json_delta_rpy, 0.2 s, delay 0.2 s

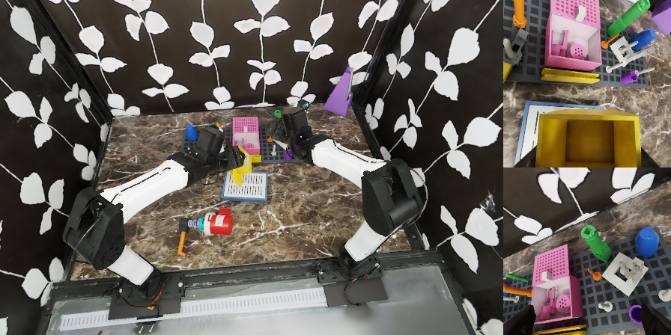R 447 -156 184, 83 7 -56, -19 -90 -40, 90. L 346 27 166, 55 -46 -70, -8 -86 50, 64. Camera -160 3 880, 55 -4 -84, -9 -100 -1

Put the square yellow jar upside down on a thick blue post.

{"right": {"position": {"x": -24.1, "y": 11.1, "z": 11.9}, "rotation": {"roll": 7.3, "pitch": -2.7, "yaw": 0.7}}, "left": {"position": {"x": 2.2, "y": 4.6, "z": 12.9}, "rotation": {"roll": -8.2, "pitch": -0.1, "yaw": -0.6}, "grip": 0.25}}
